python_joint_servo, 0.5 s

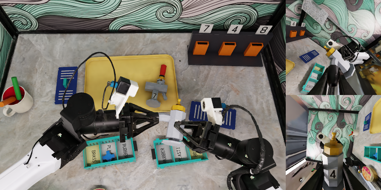R joints 23 44 20 33 -46 93, 195 -89 304, 35 93 13, 13 9 -99, 40. L joints -39 72 48 17 45 -32, 217 -27 311, 10 -99 -8, -79 -13 60, 24. Camera 3 2 901, 43 -1 -90, 0 -100 0
right.servo_j([0.402, 0.761, 0.354, 0.582, -0.795, 1.624])
right.gripper.move(0.040)
left.servo_j([-0.673, 1.258, 0.833, 0.301, 0.786, -0.567])
left.gripper.move(0.024)

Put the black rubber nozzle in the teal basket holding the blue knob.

right.servo_j([0.384, 0.761, 0.355, 0.582, -0.704, 1.626])
right.gripper.move(0.000)
left.servo_j([-0.626, 1.217, 0.813, 0.290, 0.820, -0.563])
left.gripper.move(0.000)
